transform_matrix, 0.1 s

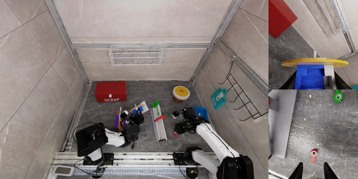R 184 -260 75, 19 17 -97, 37 -93 -9, 39. L 274 46 177, 99 -12 -6, -2 -58 81, 56. Camera -116 60 901, 64 0 -77, 0 -100 0
right matrix: 0.911 0.365 0.191 0.184 0.336 -0.926 0.170 -0.260 0.239 -0.090 -0.967 0.075; gripper: 0.039
left matrix: 0.128 -0.020 0.992 0.274 0.806 -0.581 -0.116 0.046 0.578 0.814 -0.058 0.177; gripper: 0.056

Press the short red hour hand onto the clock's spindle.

right matrix: 0.946 0.252 0.204 0.181 0.244 -0.968 0.065 -0.269 0.214 -0.012 -0.977 0.063; gripper: 0.040
left matrix: 0.128 -0.020 0.992 0.274 0.805 -0.582 -0.116 0.046 0.579 0.813 -0.059 0.176; gripper: 0.016
